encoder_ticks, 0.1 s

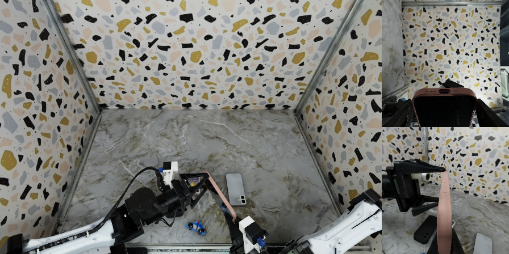R joints 118 58 42 -23 88 36, 55 -55 288, 88 48 -1, 48 -87 7, 10. L joints -62 46 26 24 -1 -90, 147 15 303, 47 -88 7, -4 6 100, 74. Camera -138 62 889, 65 -1 -76, 0 -100 1
3391,2712,2527,1790,3049,2455,10,1338,2574,2340,2322,2037,1021,74

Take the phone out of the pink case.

3391,2710,2526,1793,3048,2451,0,1338,2574,2340,2322,2037,1021,55
